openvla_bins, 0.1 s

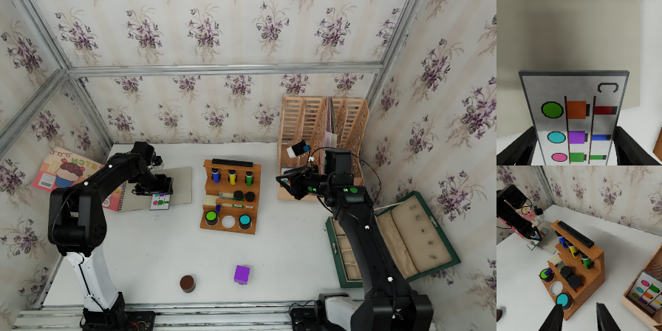R 106 33 758, -66 -14 74, 72 -38 58, 29. L -334 102 970, 13 46 88, 99 -6 -11, 74. Camera 873, 0 -65 -76

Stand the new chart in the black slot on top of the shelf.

112 123 127 128 118 122 87 138 127 115 132 133 107 92
